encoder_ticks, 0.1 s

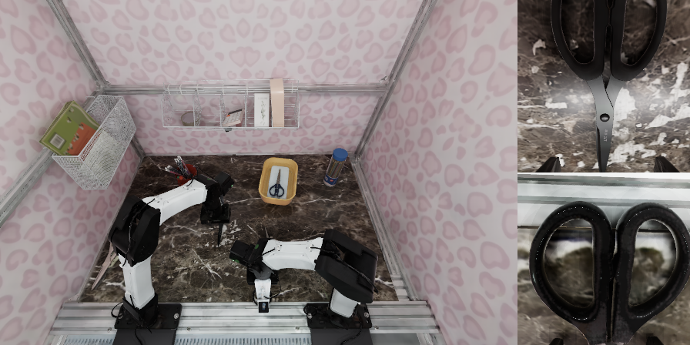R joints 65 97 51 -44 0 -115, 113 -64 16, 0 -1 -100, -1 100 -1, 46. L joints -31 113 83 -60 1 -33, 309 108 64, -2 -2 -100, 3 -100 1, 56. Camera -113 -59 885, 64 1 -77, 0 -100 -1
2792,3153,2629,1550,2048,740,46,1694,3330,2997,1362,2059,1667,56

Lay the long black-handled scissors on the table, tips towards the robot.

2787,3171,2630,1568,2050,748,46,1694,3330,2997,1362,2059,1667,57
